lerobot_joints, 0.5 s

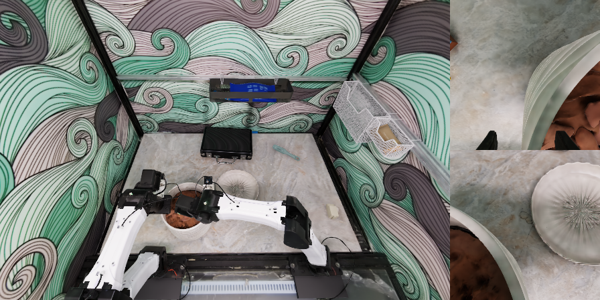R joints 75 124 112 -70 30 72, 199 108 140, 53 -1 -85, 0 -100 2, 45. L joints -3 54 48 -65 -1 -3, 195 299 148, 33 0 -94, 0 -100 0, 47. Camera -131 60 885, 64 -2 -77, -1 -100 1
{"right_j1.pos": 74.9, "right_j2.pos": 124.0, "right_j3.pos": 111.8, "right_j4.pos": -70.2, "right_j5.pos": 30.5, "right_j6.pos": 72.3, "right_grip.pos": 49, "left_j1.pos": -2.6, "left_j2.pos": 54.3, "left_j3.pos": 48.1, "left_j4.pos": -64.7, "left_j5.pos": -1.3, "left_j6.pos": -2.8, "left_grip.pos": 51}

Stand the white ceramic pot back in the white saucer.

{"right_j1.pos": 74.9, "right_j2.pos": 123.2, "right_j3.pos": 111.0, "right_j4.pos": -69.4, "right_j5.pos": 29.8, "right_j6.pos": 71.9, "right_grip.pos": 50, "left_j1.pos": -2.3, "left_j2.pos": 54.5, "left_j3.pos": 48.0, "left_j4.pos": -64.6, "left_j5.pos": -0.6, "left_j6.pos": -2.3, "left_grip.pos": 50}
